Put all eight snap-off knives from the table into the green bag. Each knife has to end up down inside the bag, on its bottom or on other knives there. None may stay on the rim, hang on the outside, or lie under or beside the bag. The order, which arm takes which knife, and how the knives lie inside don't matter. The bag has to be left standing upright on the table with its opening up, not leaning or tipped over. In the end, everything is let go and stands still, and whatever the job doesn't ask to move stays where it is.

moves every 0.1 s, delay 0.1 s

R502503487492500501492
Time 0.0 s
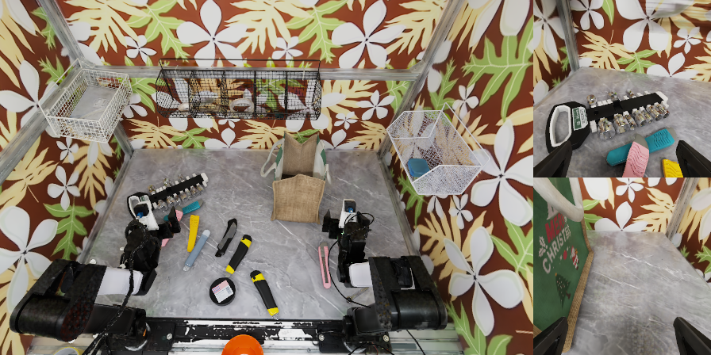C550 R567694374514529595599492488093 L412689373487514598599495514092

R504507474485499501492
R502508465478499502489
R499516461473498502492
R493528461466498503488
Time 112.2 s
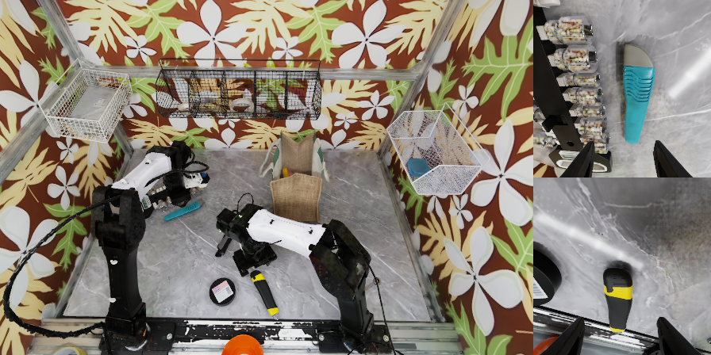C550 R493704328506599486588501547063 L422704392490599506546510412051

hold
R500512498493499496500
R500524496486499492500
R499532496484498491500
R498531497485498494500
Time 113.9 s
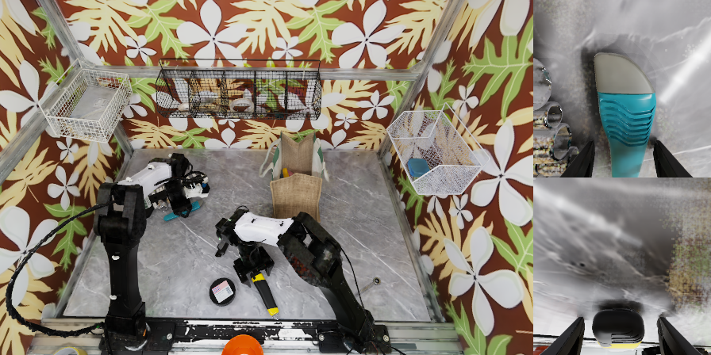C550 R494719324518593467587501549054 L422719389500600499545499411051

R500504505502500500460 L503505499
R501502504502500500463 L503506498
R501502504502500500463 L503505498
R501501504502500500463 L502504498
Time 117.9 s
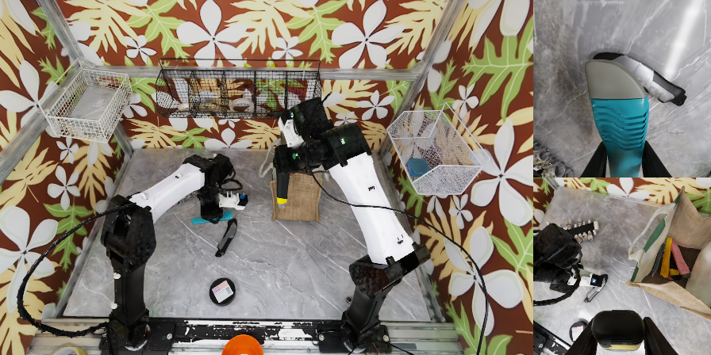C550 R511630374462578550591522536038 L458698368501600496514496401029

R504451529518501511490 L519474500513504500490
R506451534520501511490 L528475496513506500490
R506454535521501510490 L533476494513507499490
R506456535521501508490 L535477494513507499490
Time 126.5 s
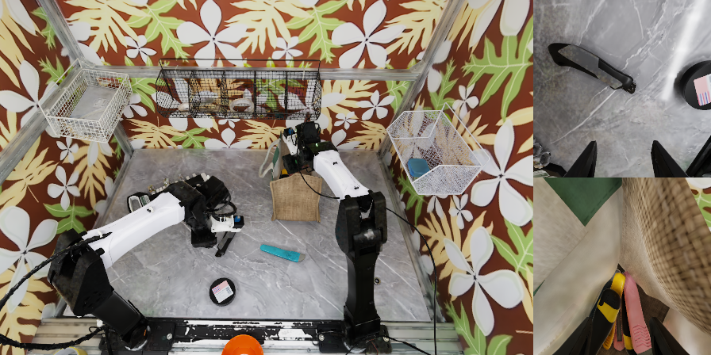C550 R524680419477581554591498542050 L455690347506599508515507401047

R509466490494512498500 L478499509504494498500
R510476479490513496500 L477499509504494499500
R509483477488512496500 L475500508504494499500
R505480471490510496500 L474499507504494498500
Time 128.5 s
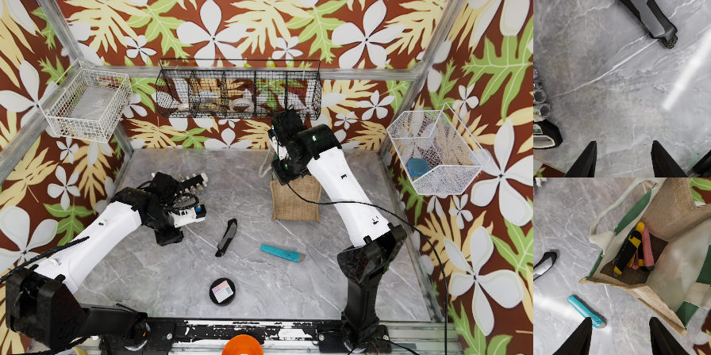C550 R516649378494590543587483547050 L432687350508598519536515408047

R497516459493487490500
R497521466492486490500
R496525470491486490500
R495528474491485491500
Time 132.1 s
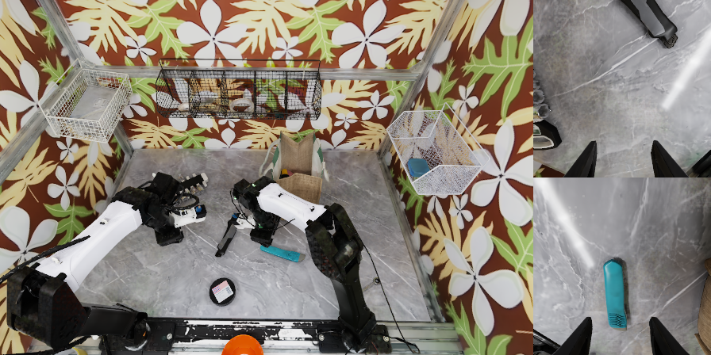C550 R502704353514599493534502594050 L432687350508598519536515408047

hold
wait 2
R499512499498498492500
R498523496496497485500
R498532496495496482500
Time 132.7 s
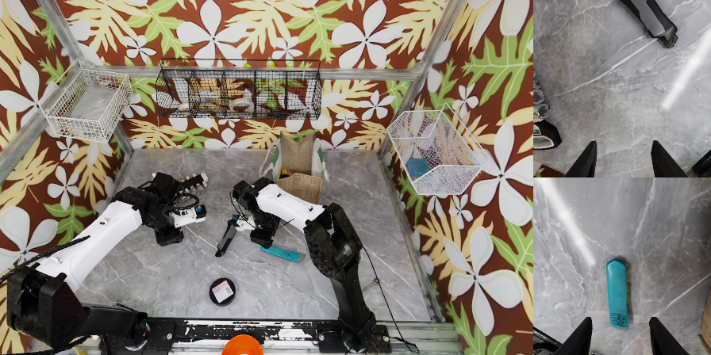C550 R502706351517598491533503594050 L432687350508598519536515408047

R499531498497496483500
R502520502500498489500
R502512507503500495500
R502506508504501498500
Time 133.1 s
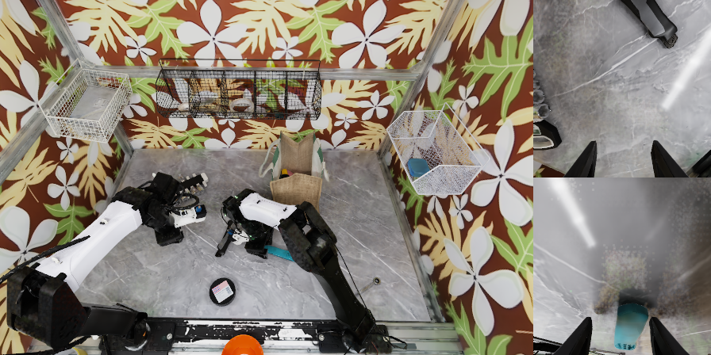C550 R501718348533593484529506596050 L432687350508598519536515408047

R500505508505501500500
R501505507504501500500
R501504506503501500500
R501504506503501500500
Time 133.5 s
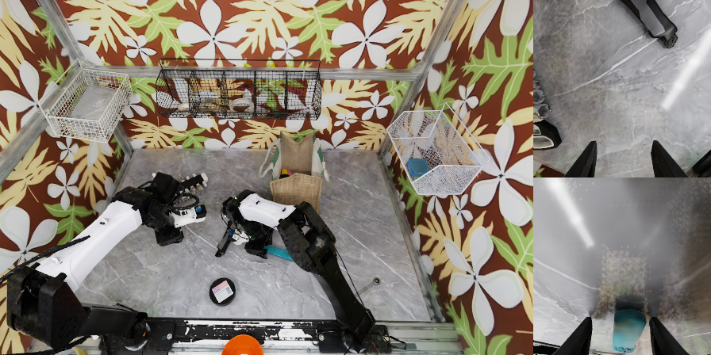C550 R501719349533593485529505596050 L432687350508598519536515408047

R501505506503501500500
R501504506503501500500
R501504506
R501504506503500500460
R500504505502500500460
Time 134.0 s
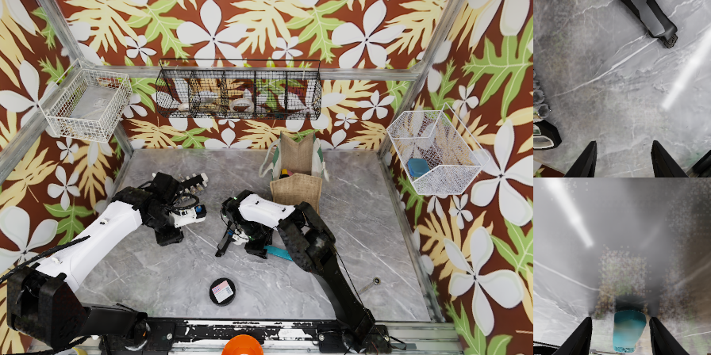C550 R501719349534593487529503596041 L432687350508598519536515408047

R499503501500500501469
R499503501500500501476
R499502501500500501476
R499501501500500501476
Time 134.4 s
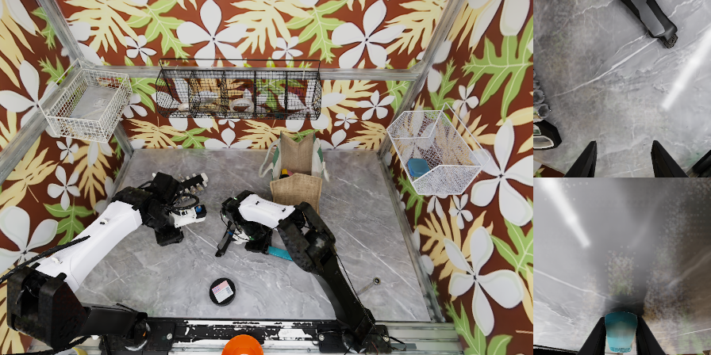C550 R502719350535593488528502596025 L432687350508598519536515408047

R499486501
R499471501499501501490
R499472501
R500458502502500502490
R504450501505499503490
R506438501508498504490
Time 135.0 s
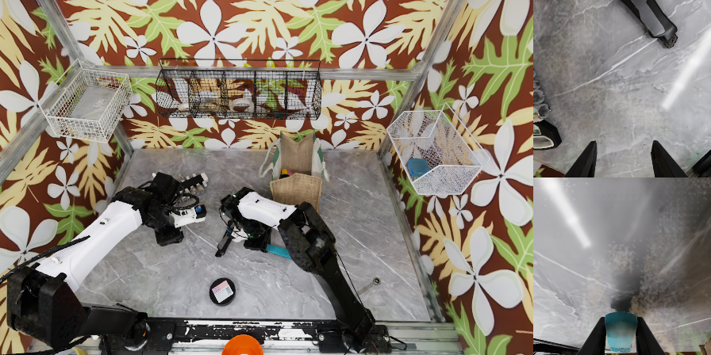C550 R501716350534593488529502596025 L432687350508598519536515408047

R504440502508498505490
R506438505512498505490
R508440507514498505490
R510437509516498505490
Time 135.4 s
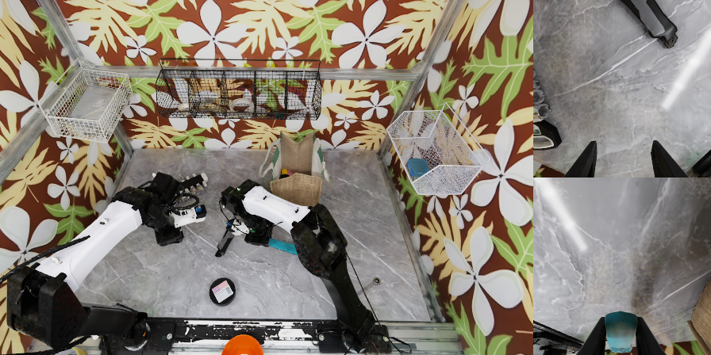C550 R501705351530595494528497596025 L432687350508598519536515408047

R510446507514498504490
R511446508514499504490
R511446510516499504490
R512441513518499505490
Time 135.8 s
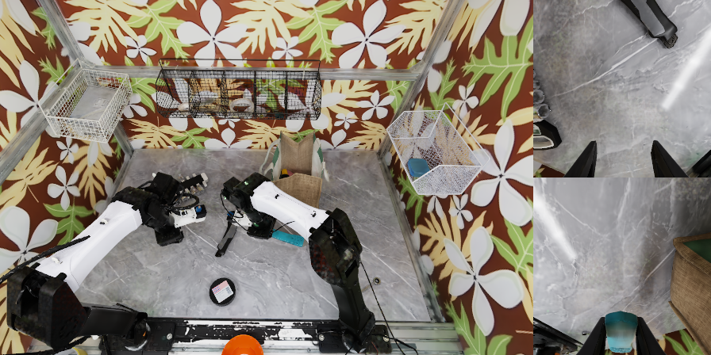C550 R503692353526596507528485595025 L432687350508598519536515408047

R510447511516499504490
R509444513517500505490 L506503503498496500505
R509443515518500505490 L513506506497491499505
R511438517520501506490 L518508509496487499500
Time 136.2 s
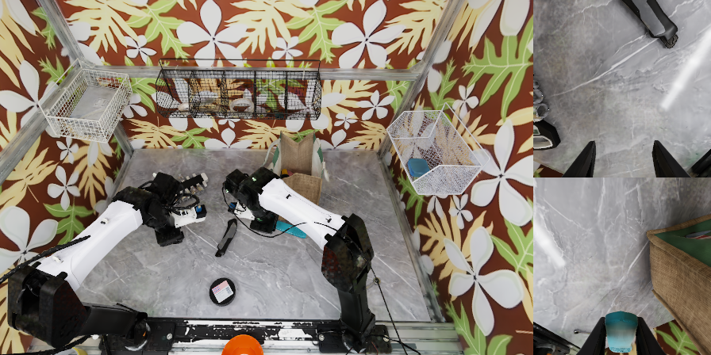C550 R504681356523595519528475593025 L432688350507598517538513408050

R511445513517501505490 L515502509498489499500
R513442515518501505490 L515500511500487498500
R514441516519502505490 L516500512500485498500
R515437519520502505490 L519503513499483498500
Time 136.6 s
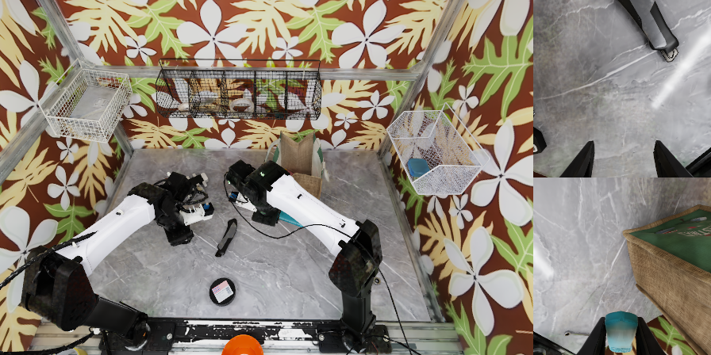C550 R506671360520593531529464589025 L437691351505599513547509412051

R513443515518502505490 L516502512499486499500
R514441515519502505490 L515502512499485499505
R516440515519503504490 L517502512500485499505
R517435518521504505490 L520504512499484499500
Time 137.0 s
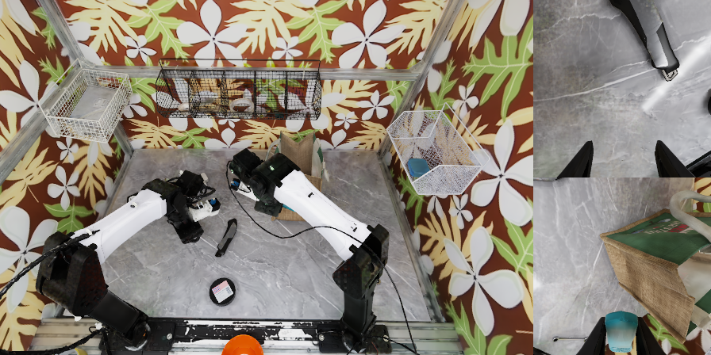C550 R507660364518589543532454583025 L442694353504599510558505418055

R516441515519504505490 L516503510499486499500
R517442516518504505490 L516503511499485499500
R517441519519504505490 L517503511499484499500
R517436523520504506490 L520504512499483499500
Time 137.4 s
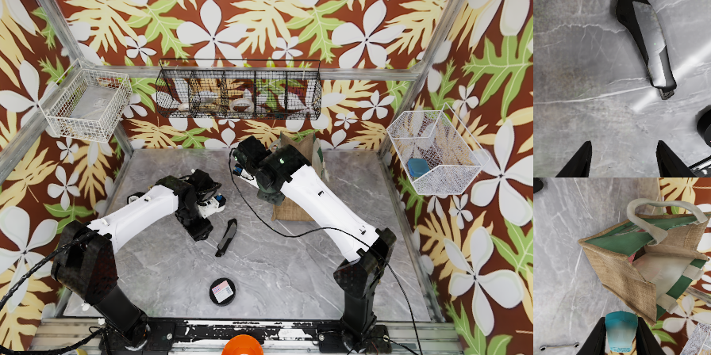C550 R509648370516583554536444575025 L447696356503600507568503426056

R515447519517504504490 L516504508499486499500
R512454523516504504490 L516504509498485499500
R511461529514504505490 L519505510498483499500
R510464532514504506490 L522506511498483500500
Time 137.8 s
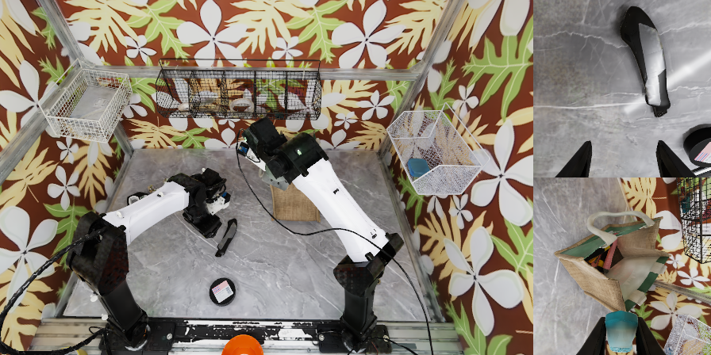C550 R512635376513575565541437565025 L452698358502600506577502436056

R510465538515504509490 L525509510496480500500
R507466538515503512490 L526510510496478500500
R503470531513502511490 L519507508497481500500
R500475529512501513490 L515505505497484500500
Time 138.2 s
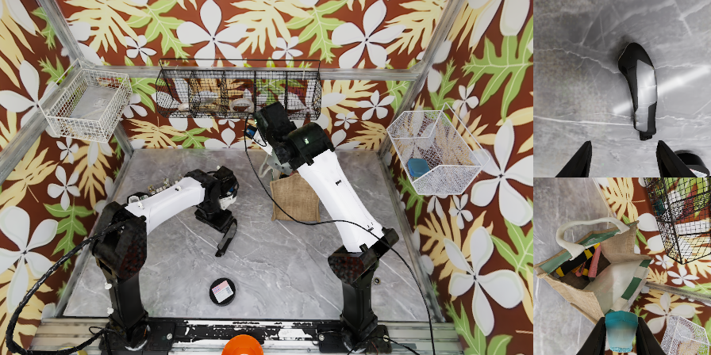C550 R516630386513571570548434558025 L460702363500600504587502450056

R498478526510501514490 L512503502497486500500
R499479526510501514490 L513502503497488500500
R500480525510502513490 L512503501497490500500
R498480517509501511490 L508502499497493500500
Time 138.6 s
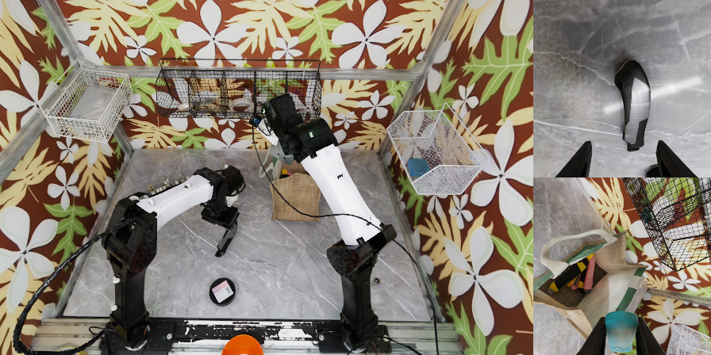C550 R517630393509569572554436555025 L464704365500600503592501461056

R497480514509501511490 L504501498498495500500
R498481513508501511490 L502499498498497500500
R500483514507502511490 L502499498
R501486514506503511490 L502499498
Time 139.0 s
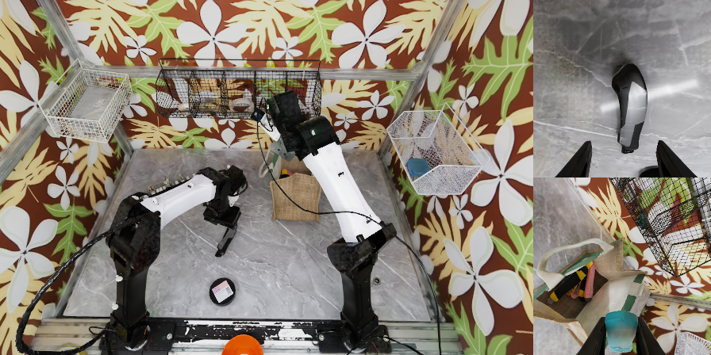C550 R517629397504568573558439553025 L465704365499600502594501465056

R499487514506503511490 L502500498
R499484514507503511490 L502500498
R499481511508502510490
R500479509508502508490
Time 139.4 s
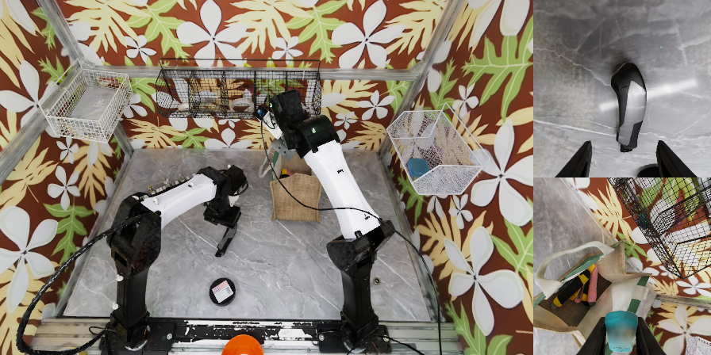C550 R517632399502569572562443553025 L465704364499600501594501466056

R500479507508502507490
R500480505507501506490
R500480505507501505490
R501480505507501505490
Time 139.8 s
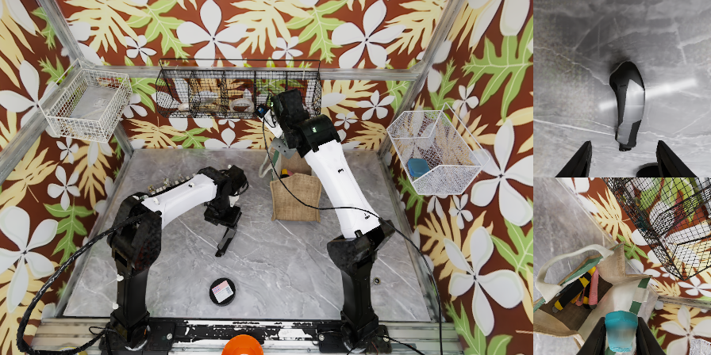C550 R517631400501569573564444552025 L466704364499600500594501466056

R501481505507502505490
R501484504506501504490
R500489501504501502490
R501492499
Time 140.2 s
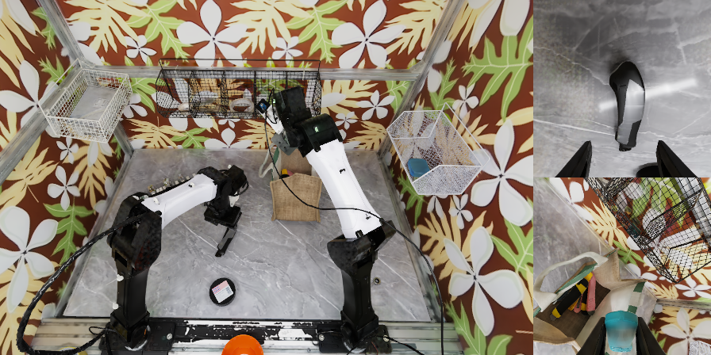C550 R517628402499565576566444549025 L466704364499600500594501466056

R501494498
R501496498
R501498498
R501498498
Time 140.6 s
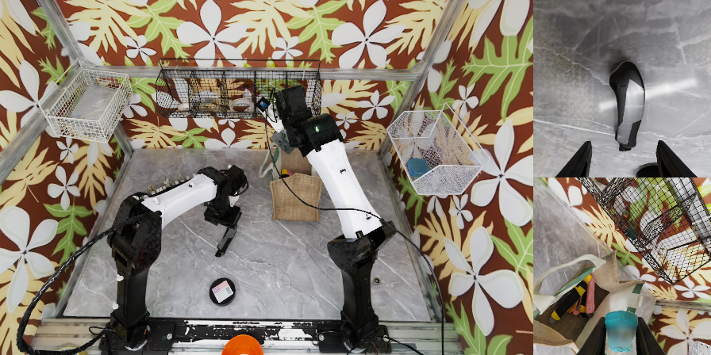C550 R517627402499564577567443548025 L466704364499600500594501466056

R501498498
R501498498
R501498498
R501498498
R501498498
R501498498
R501499498
R501499498
hold
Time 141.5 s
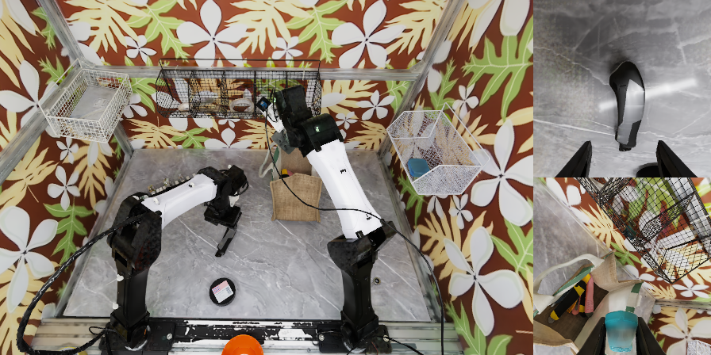C550 R517627402500564577567443547025 L466704364499600500594501466056

hold
R500504501
R499505502
R499504501
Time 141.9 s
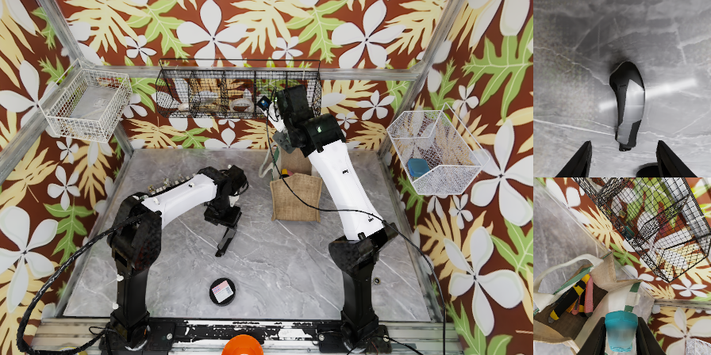C550 R518626401500563577567443547025 L466704364499600500594501466056

R499504501
R500514509496502505505 L502508510505500499506
R500524516493504511500 L505516519509501497506
R500536521489506516500 L509526521513500496505
R501547526486507519500 L510533519514500496500
R499554526484507520500 L508532515512500497500
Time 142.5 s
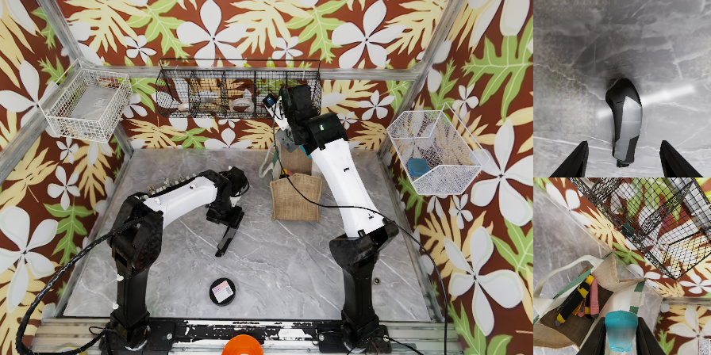C550 R520629404497566575575452545025 L468708367503600506594500466063

R498555523483507520500 L509527514511499497500
R498553519484506519500 L506520512509499498500
R498552517485506518500 L502518509506498499500
R497553516486504516500 L499514506504499500500
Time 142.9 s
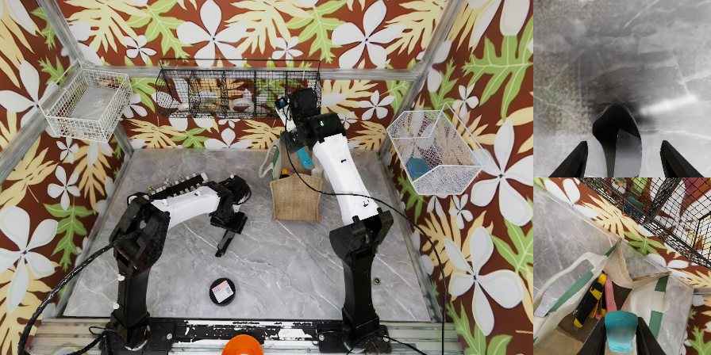C550 R523643410492575565586472543025 L470716369506599513594499465063

R496552517488503514500 L498512504
R494553518490501512500 L496510502
R493553518491500511500 L496508501
R492553518494498510500 L495506501
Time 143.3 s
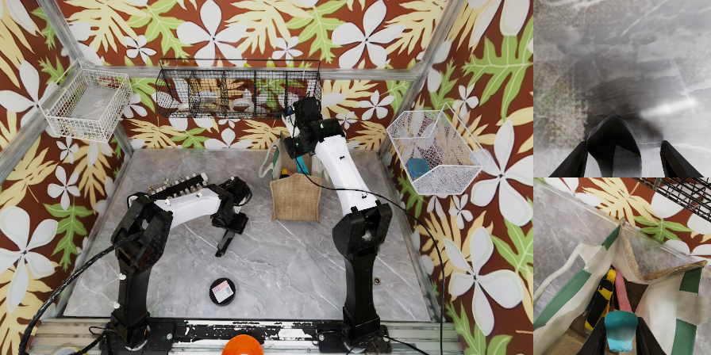C550 R525657413486581557590487540025 L471719370507599515594499465063

R491553518496497509500 L495505501
R491539514498497507500 L495505500
R491531514501496506500 L495505500
R491529515503496506500 L495506500
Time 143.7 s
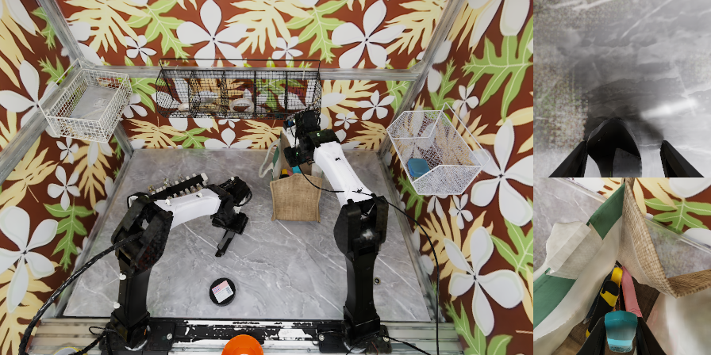C550 R524671416481583553591494541025 L471719370507598516594499465063

R493532512502496506500 L495505499
R495529509501496505500 L496504498
R495515509502496504514 L497505498499499501460
R495506508503496503512 L497505498499499501460
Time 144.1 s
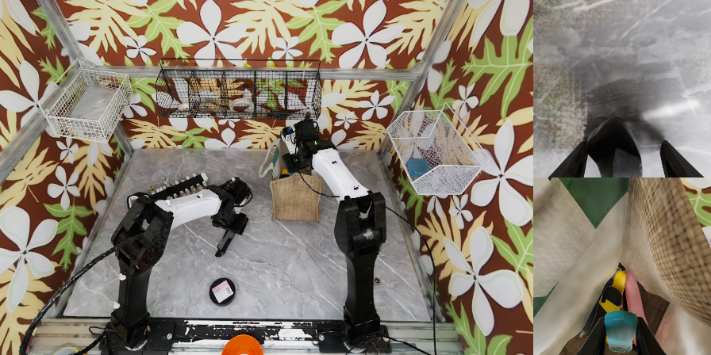C550 R523680418478582553590497543026 L471719371506598517594500465054

R496503506502497503508 L497505497498499501460
R497505502500497502500 L497504497498499501462
R499491498497500502500 L497504497498499501462
R501476495495503503500 L497503497498499501462
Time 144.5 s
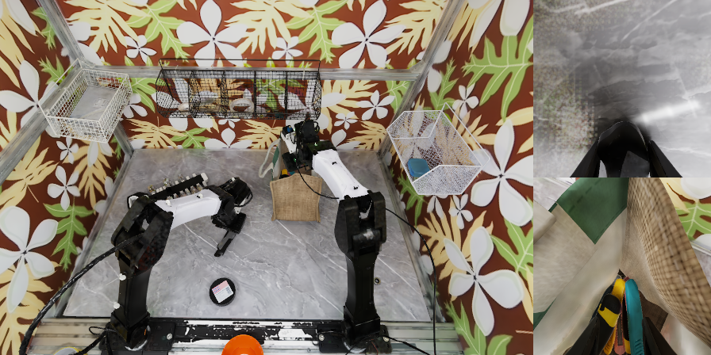C550 R523680419476580556590497543036 L471719371506598518594501465040

R501474495495504503500 L497503497
R503466491495505503500 L497488497
R506469484493506503500 L497473498
R507460481495504503500 L500450493499503500490
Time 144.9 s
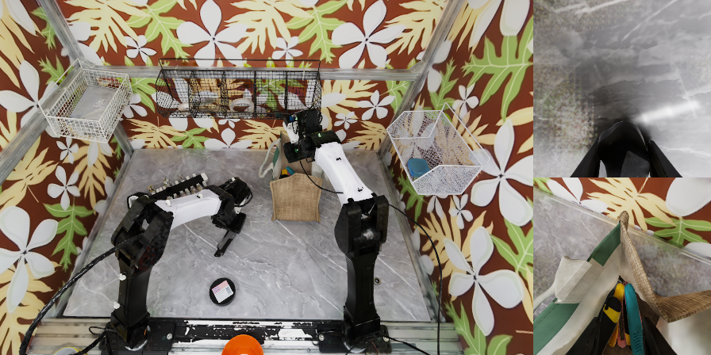C550 R523667419475578558592499540036 L471719370505598517594501465040

R506452482500501504500 L505429491502506498490
R505452485505496504500 L512426482505514496490
R505450488509493503500 L517429473507521494490
R503451492511490503500 L523448466506526495490
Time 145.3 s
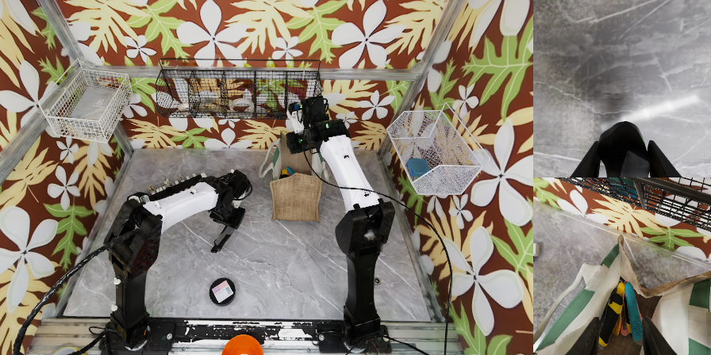C550 R524653417474575561593501538036 L471705368506598517592501460040

R500452495513489503500 L525465465505528496490
R497467495509491502500 L526481467504528498490
R496480496506493501500 L528487471504529498490
R496487498504494501500 L535488478504529498490
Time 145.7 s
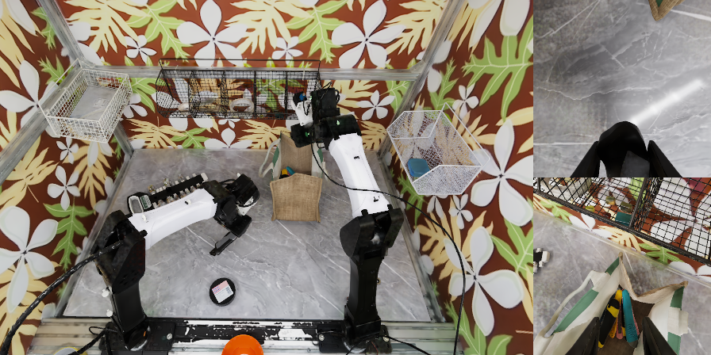C550 R525643416470569566591499542036 L478697359511597520580503440040

R497489498503495501500 L541487484504530497490
R497489498503496502500 L546489490503529497490
R498489499503497502500 L550493495501529498490
R498490499503497501500 L549498496500528499490
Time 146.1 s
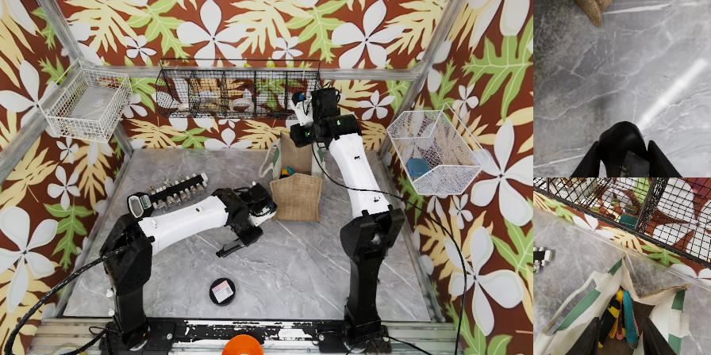C550 R525642416468568566589499545036 L490698352516597517557505418040

R499491499503498501500 L547500494498527500490
R499492499 L545501493497527501490
R500494499 L544501494496527501490
L542504494496526501490
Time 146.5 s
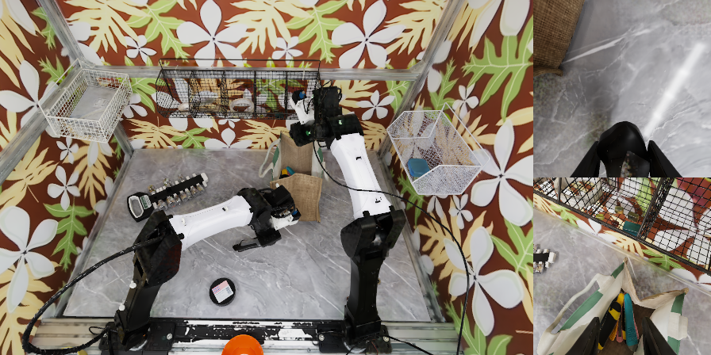C550 R524640415466566567588498547036 L505702352517598512535506406040

R501503501 L539507493495526501490
R501504501 L535511491495524501490
R500504501 L530512491495522500490
R500504500 L521508490495517500490
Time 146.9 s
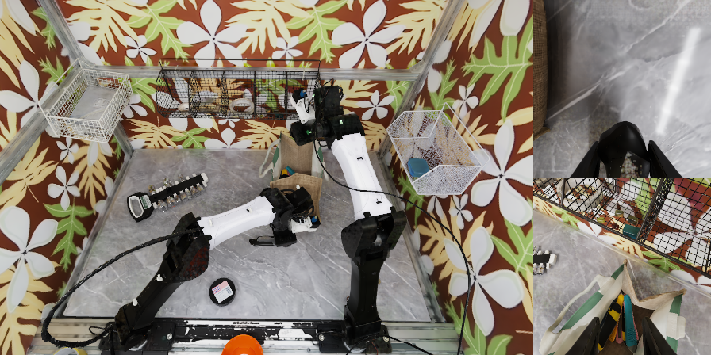C550 R524639415465565567588498547036 L518708353517598506513504401040

R500504500 L514506491496513499490
R500504500 L510504492496510499490
R500504500 L509503493497508498490
R500504500 L510503494497507497490
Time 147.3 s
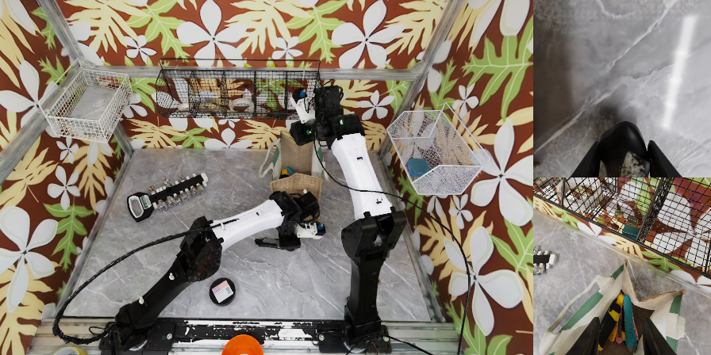C550 R524639415465565567588498547036 L521714352514599502502502400040

R500504500 L510501494497506497490
R500504500 L510500495498505496490
R500503500 L510500495498503496490
L508499495498503495490
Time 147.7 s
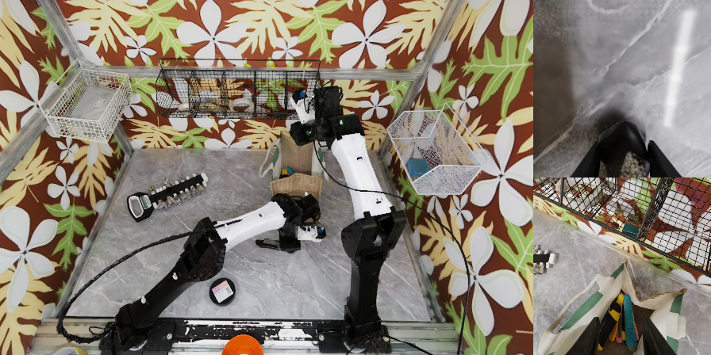C550 R524639415465566567588498547036 L522717352513599500499501400040

L507502494498502496490
L506500494498502496490
L507496495498502496490
L507496495498502496490
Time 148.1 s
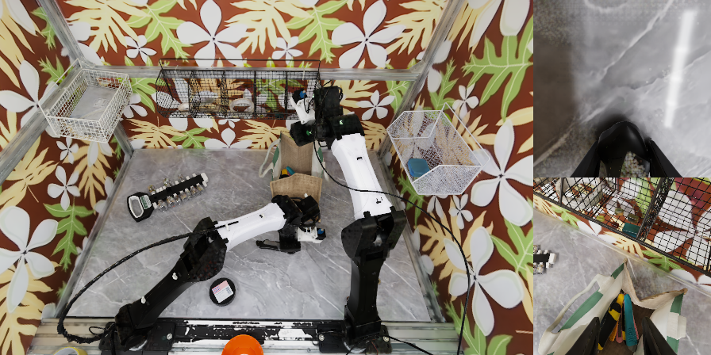C550 R524639415465566567588498547036 L522719352514599500499501400040

L507496495498502496490
L507496495498502496490
L507496495498502496490
L507496495498502496490
L506496495498502497490
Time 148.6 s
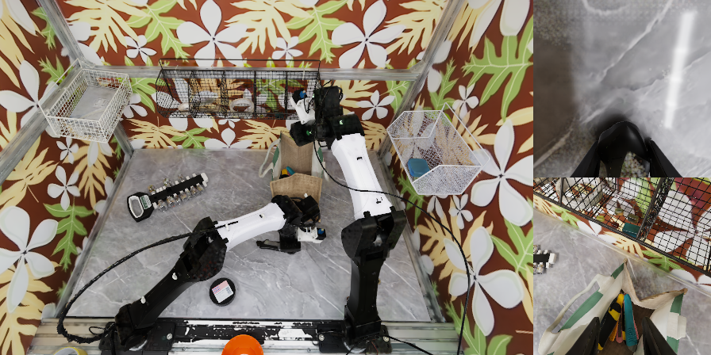C550 R524639415465566567588498547036 L522719352515599500498500400040

L505496496499502498490
L502496496
L500497498
L498497501
